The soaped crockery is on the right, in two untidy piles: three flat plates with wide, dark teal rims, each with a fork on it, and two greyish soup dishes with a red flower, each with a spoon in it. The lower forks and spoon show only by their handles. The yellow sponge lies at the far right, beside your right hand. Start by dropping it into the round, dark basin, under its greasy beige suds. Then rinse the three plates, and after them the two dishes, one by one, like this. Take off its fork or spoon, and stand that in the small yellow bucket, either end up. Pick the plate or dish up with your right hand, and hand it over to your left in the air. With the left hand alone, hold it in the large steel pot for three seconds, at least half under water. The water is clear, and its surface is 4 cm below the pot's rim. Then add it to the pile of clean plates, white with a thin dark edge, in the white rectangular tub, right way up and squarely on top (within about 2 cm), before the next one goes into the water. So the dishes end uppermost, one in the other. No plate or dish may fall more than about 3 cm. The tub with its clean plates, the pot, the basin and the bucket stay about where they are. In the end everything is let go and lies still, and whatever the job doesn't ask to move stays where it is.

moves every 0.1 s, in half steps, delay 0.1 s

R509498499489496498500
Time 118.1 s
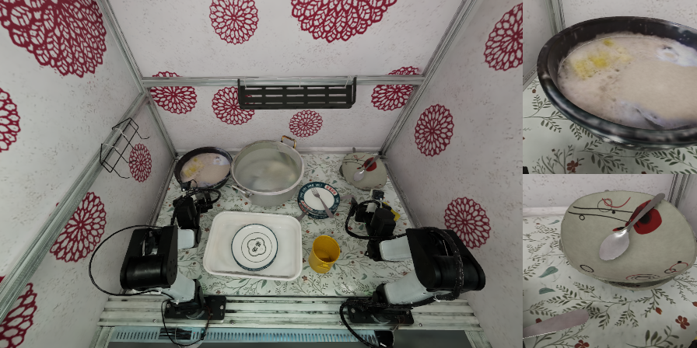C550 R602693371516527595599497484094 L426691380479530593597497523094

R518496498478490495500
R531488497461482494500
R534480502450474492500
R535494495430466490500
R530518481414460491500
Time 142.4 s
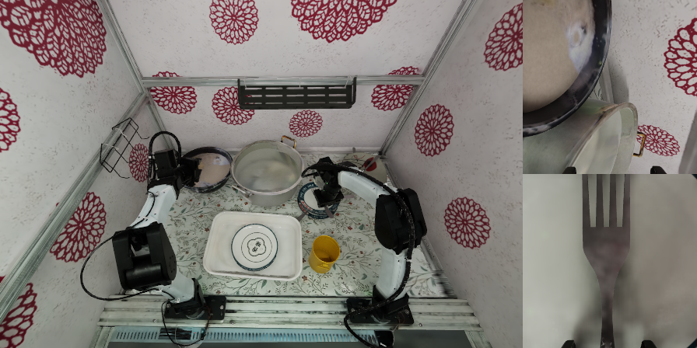C550 R561704372501599512596496528014 L435663396525550583512413548041

R500496500500500500486
R499496503500500500490
R499496503500500500490
R499496503500500500490
R498462501
R497430499
R490390480496520517490
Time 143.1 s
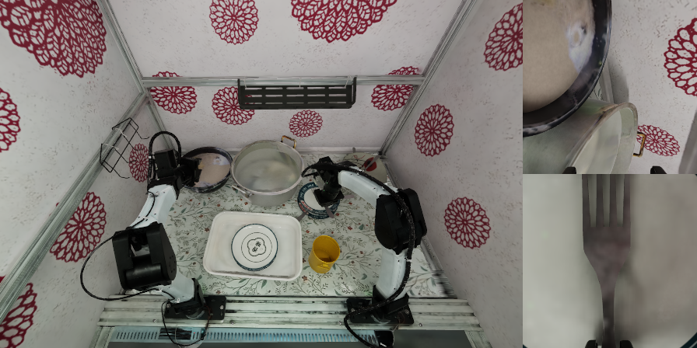C550 R561701372501599511596496528011 L435663396525550583512413548041

R485368458493540530490
R483378425481560545490
R481392410472572553490
R475410402461578558490
R470424401450578560490
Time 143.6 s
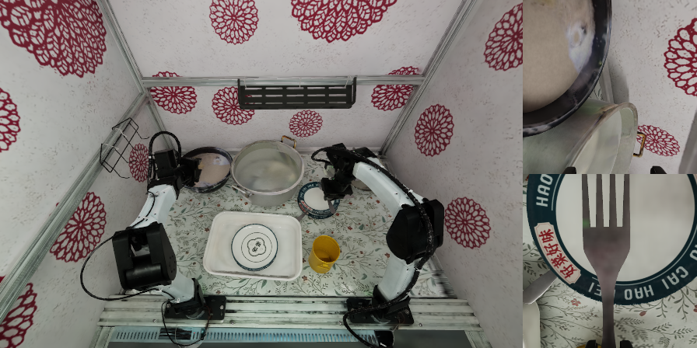C550 R559679363479598507598521496011 L435663396525550583512413549041

R466428398444578562490
R464430395438576563490
R462424396436574564490
R461420397436572564490
R458416401436572564490
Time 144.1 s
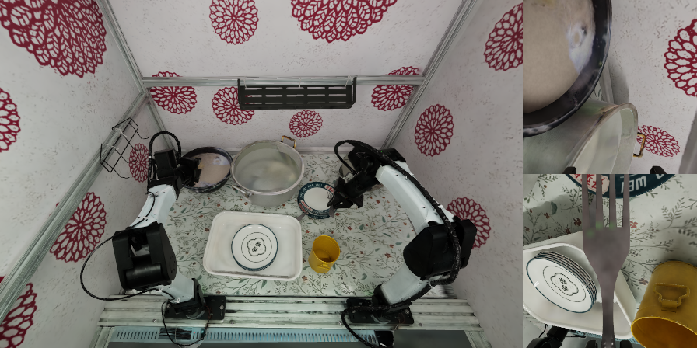C550 R556666346446584495571543444011 L435663396524550583512413549041

R459416403435572565490
R461414406435570565490
R464416409434570568490
R467436407436560564490
R473458406439550560490
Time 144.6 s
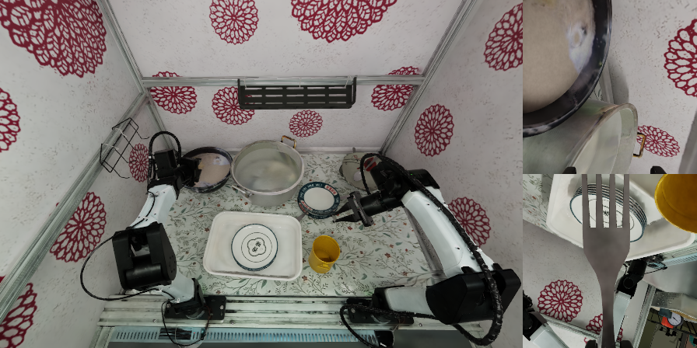C550 R552654326418557501522533408011 L435663396524550583512413549041

R480510439450534541490
R484552475458524524490
R488586508468514509490
R491602523476510499490
R491606527482506495490
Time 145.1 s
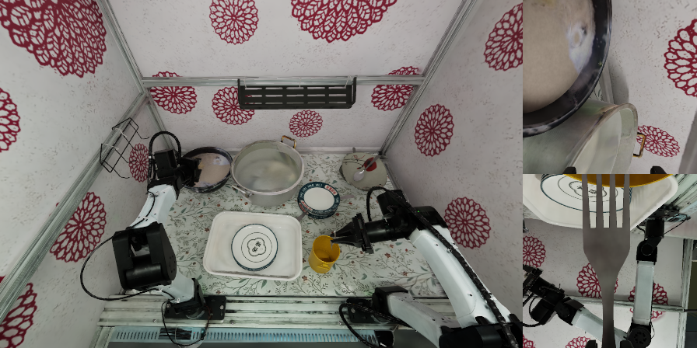C550 R550665316412547502501506400011 L435663396524550583512413549041

R492612529486504490490
R496600527492504488490
R497588525495504489490
R497554521500502493490
R495528515
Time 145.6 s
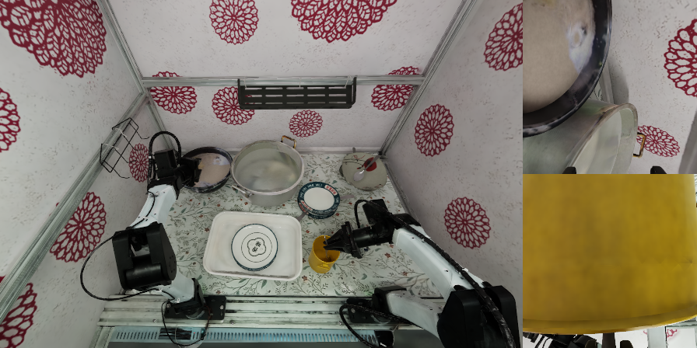C550 R550684319415552499499496400011 L435663396524550583512413549041

R495510510
R495508503
R497508499
R497508499
R499506498
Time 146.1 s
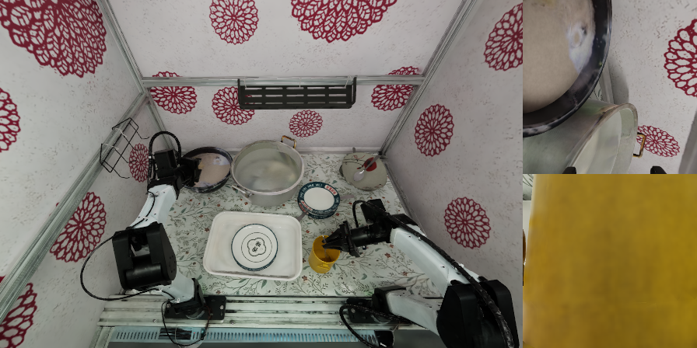C550 R549685321415552500499498400011 L435663396524550583512413549041

R499506498
R499504498
hold
hold
hold
